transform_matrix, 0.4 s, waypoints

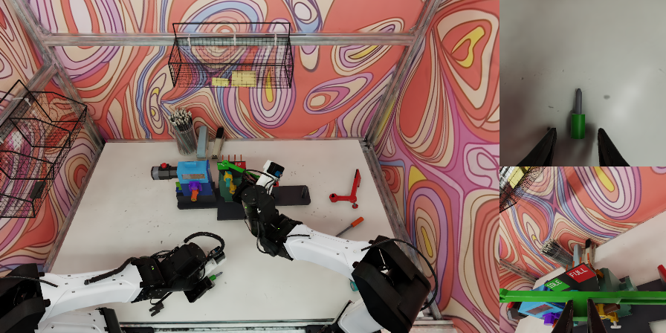R 374 -53 226, 96 18 -20, 2 -79 -62, 13. L 156 69 25, 28 -42 -86, -83 -56 0, 40. Camera -129 -56 880, 64 0 -77, -1 -100 0
right matrix: 0.272 0.017 0.962 0.374 -0.592 -0.785 0.181 -0.053 0.759 -0.619 -0.203 0.226; gripper: 0.013
left matrix: 0.486 -0.828 0.281 0.156 -0.716 -0.561 -0.416 0.069 0.502 0.001 -0.865 0.025; gripper: 0.040

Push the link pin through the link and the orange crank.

right matrix: 0.272 0.017 0.962 0.375 -0.593 -0.785 0.181 -0.053 0.758 -0.619 -0.203 0.226; gripper: 0.000
left matrix: 0.491 -0.823 0.287 0.159 -0.714 -0.569 -0.408 0.065 0.499 -0.005 -0.867 0.016; gripper: 0.029
